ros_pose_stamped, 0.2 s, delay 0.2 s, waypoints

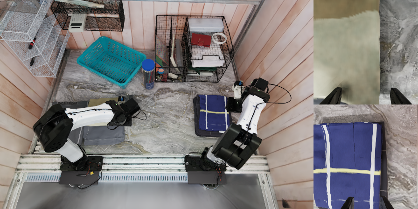R 249 -431 138, 33 3 -94, -8 -100 -6, 32. L 219 129 33, 30 14 -94, 3 -99 -13, 60. Camera -169 -47 950, 47 -1 -88, 0 -100 2
right_pose: {position: {x: 0.2493, y: -0.4311, z: 0.1379}, orientation: {x: -0.985, y: 0.042, z: -0.168, w: 0.022}}
right_gripper: {position: 0.0323}
left_pose: {position: {x: 0.2185, y: 0.1291, z: 0.0334}, orientation: {x: -0.986, y: -0.005, z: -0.153, w: 0.069}}
left_gripper: {position: 0.0604}

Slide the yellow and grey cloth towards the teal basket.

right_pose: {position: {x: 0.2495, y: -0.4315, z: 0.1376}, orientation: {x: -0.985, y: 0.037, z: -0.167, w: 0.025}}
left_pose: {position: {x: 0.2227, y: 0.1265, z: 0.0144}, orientation: {x: -0.984, y: -0.012, z: -0.165, w: 0.061}}
left_gripper: {position: 0.0209}
